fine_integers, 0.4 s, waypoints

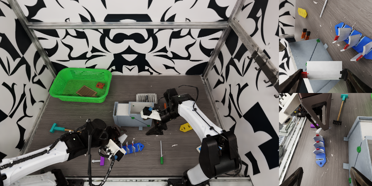R 237 -102 179, -15 77 -62, 99 14 -8, 78. L 203 26 135, 38 -67 -64, -40 50 -77, 71. Camera -108 -57 884, 62 -1 -79, -1 -100 1
23744,-10228,17928,-15627,-17284,-6732,7770,20270,2636,13474,-8165,25655,-12390,7086

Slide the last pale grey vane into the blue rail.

22282,-7106,18576,-12850,-17770,-7233,7828,19313,626,15749,-5229,25410,-13728,2964
